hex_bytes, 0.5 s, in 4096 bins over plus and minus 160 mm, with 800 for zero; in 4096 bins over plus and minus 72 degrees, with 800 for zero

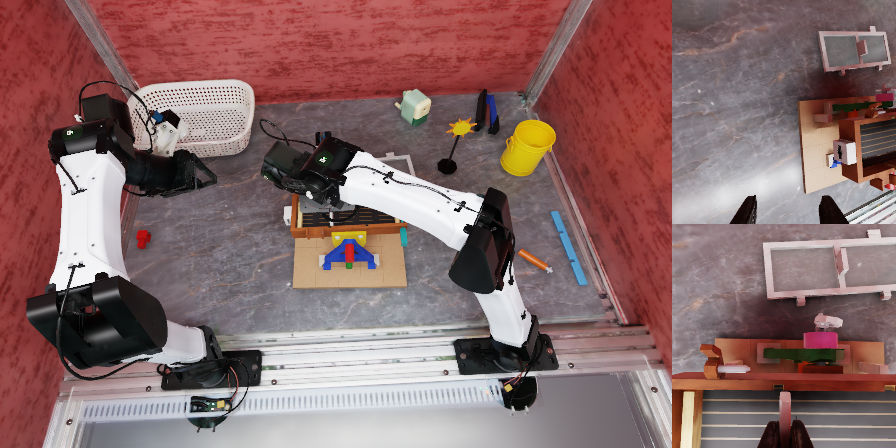R -27 654 432, 6 86 50, 100 -8 2, 5. L -270 589 429, 44 81 39, 89 -44 -8, 35. Camera 831, -2 87 49, 100 2 0

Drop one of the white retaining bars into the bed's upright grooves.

7F9800806800800800FFF800800800800800800977
